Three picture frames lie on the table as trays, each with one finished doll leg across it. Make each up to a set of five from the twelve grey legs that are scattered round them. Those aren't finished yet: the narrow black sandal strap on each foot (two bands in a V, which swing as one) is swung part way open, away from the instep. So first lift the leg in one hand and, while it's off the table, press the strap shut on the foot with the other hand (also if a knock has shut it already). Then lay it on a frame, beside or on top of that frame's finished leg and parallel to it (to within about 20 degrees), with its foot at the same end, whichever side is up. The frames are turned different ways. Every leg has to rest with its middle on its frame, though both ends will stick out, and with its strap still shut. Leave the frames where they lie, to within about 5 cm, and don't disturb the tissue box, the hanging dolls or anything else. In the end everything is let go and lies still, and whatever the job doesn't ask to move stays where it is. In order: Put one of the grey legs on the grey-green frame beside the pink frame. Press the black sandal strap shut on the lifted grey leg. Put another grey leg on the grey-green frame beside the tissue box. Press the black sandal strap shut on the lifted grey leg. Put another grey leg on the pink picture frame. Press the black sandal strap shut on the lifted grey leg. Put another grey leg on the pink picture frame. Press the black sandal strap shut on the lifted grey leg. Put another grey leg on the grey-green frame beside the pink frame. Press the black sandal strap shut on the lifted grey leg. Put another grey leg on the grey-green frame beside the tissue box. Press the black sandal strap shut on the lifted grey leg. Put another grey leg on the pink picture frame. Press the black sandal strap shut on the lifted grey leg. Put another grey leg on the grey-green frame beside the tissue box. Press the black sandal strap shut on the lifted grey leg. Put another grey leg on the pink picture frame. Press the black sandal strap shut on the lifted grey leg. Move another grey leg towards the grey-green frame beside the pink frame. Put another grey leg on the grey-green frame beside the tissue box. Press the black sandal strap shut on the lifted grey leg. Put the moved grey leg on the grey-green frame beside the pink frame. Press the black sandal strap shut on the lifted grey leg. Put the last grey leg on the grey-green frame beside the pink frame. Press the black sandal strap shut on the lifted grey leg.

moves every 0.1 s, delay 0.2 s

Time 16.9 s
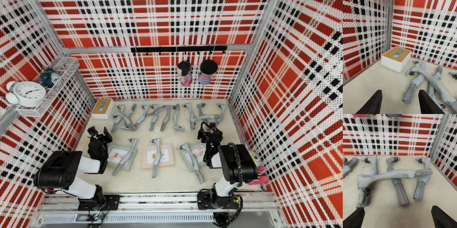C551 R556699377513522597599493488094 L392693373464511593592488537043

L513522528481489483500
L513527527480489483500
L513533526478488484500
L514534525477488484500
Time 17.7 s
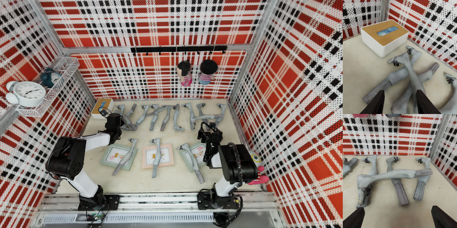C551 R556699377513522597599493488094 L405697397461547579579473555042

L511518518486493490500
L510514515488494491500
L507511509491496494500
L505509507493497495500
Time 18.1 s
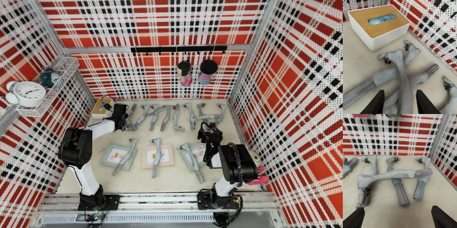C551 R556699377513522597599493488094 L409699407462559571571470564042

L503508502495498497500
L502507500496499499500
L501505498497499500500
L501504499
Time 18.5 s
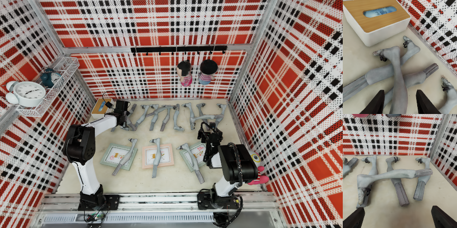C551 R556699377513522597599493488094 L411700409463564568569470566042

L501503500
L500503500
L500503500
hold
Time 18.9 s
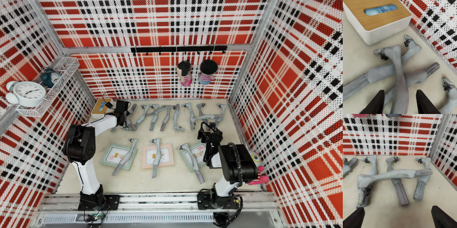C551 R556699377513522597599493488094 L411700409463564567569471567042

hold
hold
hold
hold
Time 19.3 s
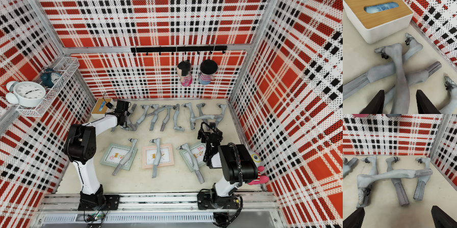C551 R556699377513522597599493488094 L411701408462565566568472567042

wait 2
L500505507502500500500
L501512514503501499500
L500524518
L500531520501501499500
L501529519
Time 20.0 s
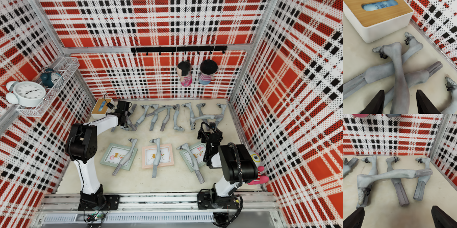C551 R556699377513522597599493488094 L412705411462565566568472567042

L500524518
L499515514502502499500
L498509512
L497502510
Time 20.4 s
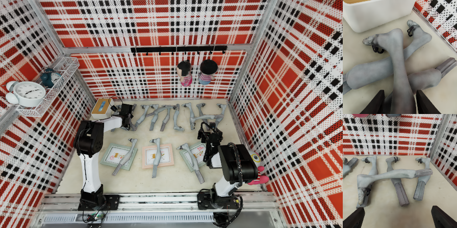C551 R556699377513522597599493488094 L412716414462567564569473568042

L497499508
L498498506
L498499505
L498499504
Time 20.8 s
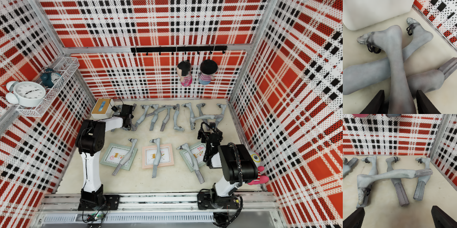C551 R556699377513522597599493488094 L412717415463566565569472567042

L498500504
L498500503
L498500502
hold
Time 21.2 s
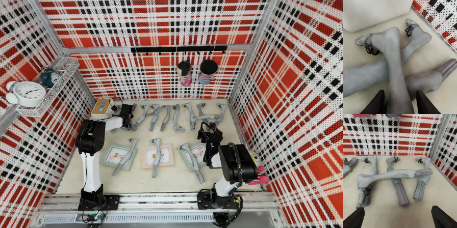C551 R556699377513522597599493488094 L412717416463566566569472566042

hold
hold
hold
hold
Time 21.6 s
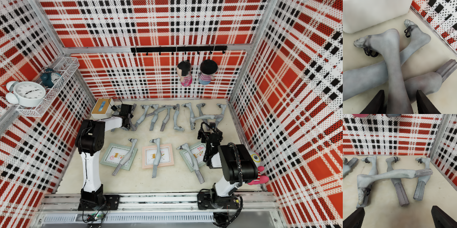C551 R556699377513522597599493488094 L412717417464565567570471566042

L500500499500499500466
L500501499500499500466
L500500499500499500479
L500500499500499500480
L500500499500499500480
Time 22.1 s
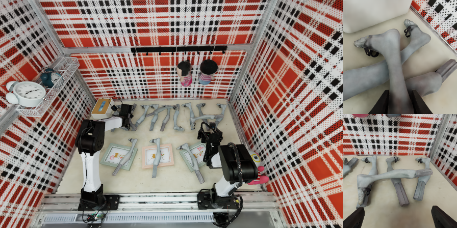C551 R556699377513522597599493488094 L412717417464566567570471566029

L500500499500499500480
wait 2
L499494494496501502490
L499488489492502503490
R491515502490493491486 L506458498495510507490
R481530505481487482486 L514428508500518510490
R465532514476477472492 L530423503503534517490
R450526523475469468500 L543426497505546523490
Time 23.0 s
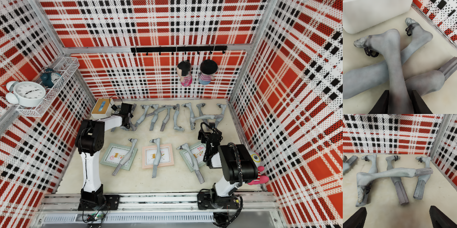C551 R555702377512528595599486492081 L412714415464569563574479564029

R439520522475462465500 L553450483505554530490
R435519517475458463500 L557474475504558534490
R433518504475455463500 L555486471506558537490
R433517495475453463500 L552482471511558538490
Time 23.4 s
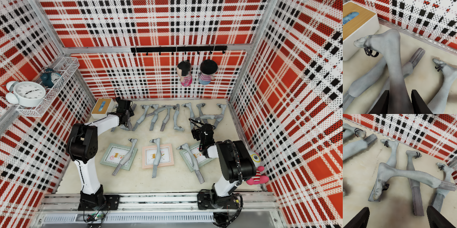C551 R539703387493545589587459527081 L422701410481562576597499525029

R435512482477450464500 L551470470518558538490
R437507474478449466500 L551461469524558538490
R442501462480447468500 L549459465528556538490
R445497455481446470500 L547461461531555538490
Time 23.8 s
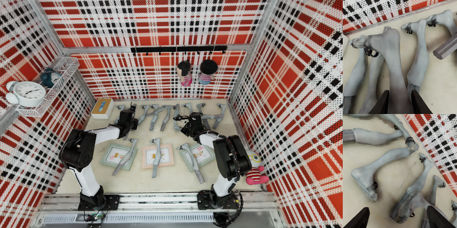C551 R518701389474564572547443567081 L432706395504560580590533471029

R450492444482444472500 L544463456535553538490
R454488437482443474500 L541464453538552538490
R461483428482443477500 L538463449541550537490
R466478422483443479500 L536462446544548536490
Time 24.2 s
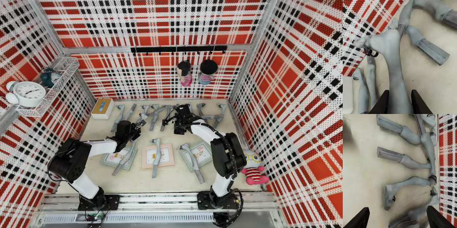C551 R500693381462579548491445583081 L440705381526550582547568443029

R472473421486446483500 L531464444545544533490
R474468424488448487500 L526468442544541530490
R478475436491458491500 L520472448540535524490
R479483449493466494500 L516474453535530519490
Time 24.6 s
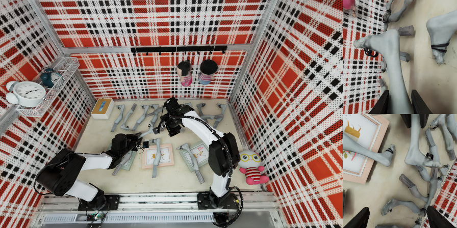C551 R486680365457588521442455568081 L445703364547540579495590457029

R488505460491478495500 L514475465529523512490
R494519470490487494500 L512477473523518507490
R500520479491493495500 L510479484517512502490
R502516483492496496500 L508479491513509499490
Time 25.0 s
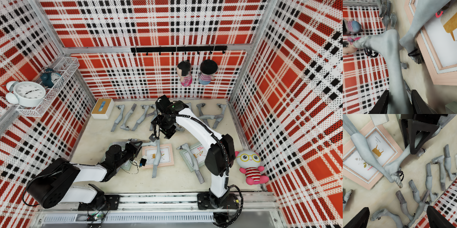C551 R480675356457590509425458551081 L447702352558533574470594481029

R502511486493497497500 L508479494510507497490
R501508487494497498500 L507480495509506497490
R501508487494497498500 L506482495508505497490
R501508487494498498500 L506482495507505496490
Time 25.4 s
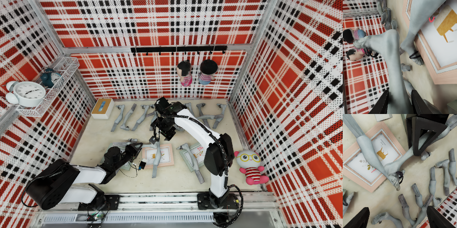C551 R480677355458590507423460550081 L447701351560531573467594487029

R501507488494498498500 L505485496506504496490
R501506491495499499500 L504490497504503498490
R501503495497499499500 L502496498
R500501498
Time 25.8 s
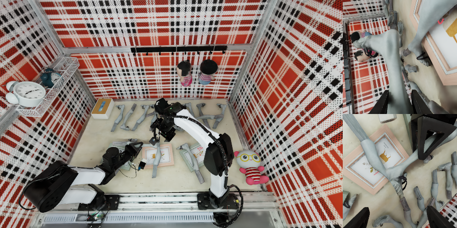C551 R480679352459591502422463550081 L449697351564525573470595494029

hold
L500502500
R499498502
R499498502
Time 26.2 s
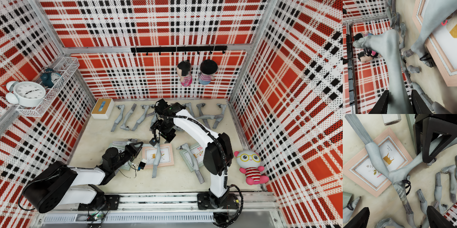C551 R480680351459591501421465551081 L449697350565524572470595495029

R499498502 L499502501
R499498502 L499502501
R499498502 L499502501
R499498502 L499502501
R499498502
R488516502 L499502501
R477536502501501500500
R477543500
R483542499499501498500
R492525502
R497512504501502499500
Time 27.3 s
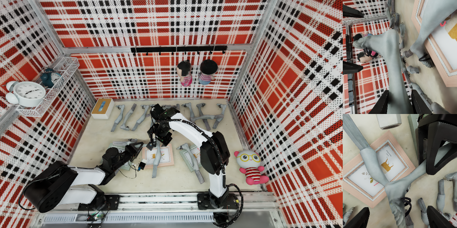C551 R474691349461592497419467549081 L449697350565525572470595495029

R501503505502502500500
R504498506502503500500
R504498506502503500460
R504498505502503500460
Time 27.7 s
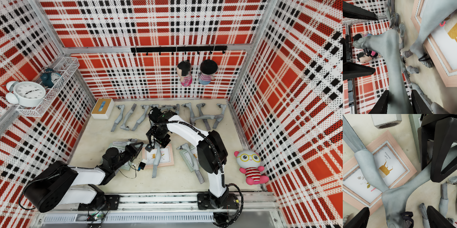C551 R473692350460591498420466549081 L449697350565525572470595495029

R504498505502503500460
R504498505502503500477
R504498505502503500485
R503498506502503501493 L501499499
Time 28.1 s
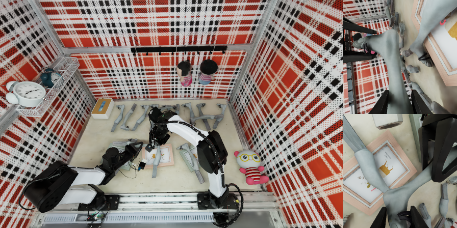C551 R473692349460592497419466549026 L449697351564525573469595494029

R502498505502502501494 L502499499
R502498504502502501494 L502499498
R501498504502502500529 L502499498
R501497504502502500529 L501499499
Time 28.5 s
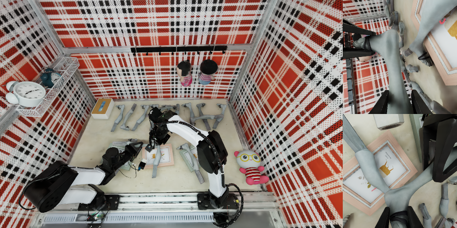C551 R473692349460592498420466549026 L449697350563525573469595494029

R502497503501501500519 L501498499
R503498500
R502498498
R502498497
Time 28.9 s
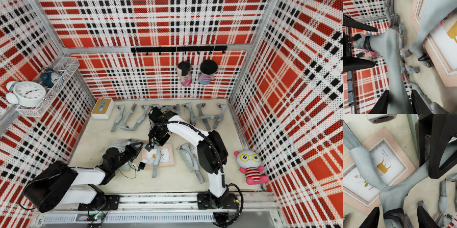C551 R473692351459591501421465550054 L449697350565525572469595495029

R501498496
R500498497
R500498497
R500499498
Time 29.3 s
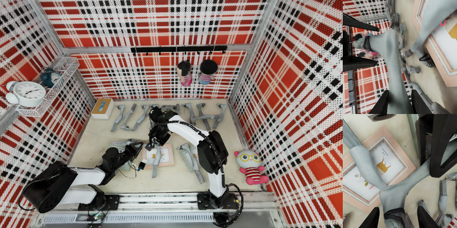C551 R473692351460591500421465550054 L449697350565524572470595495029

hold
R499498500
R498498500
R498498500
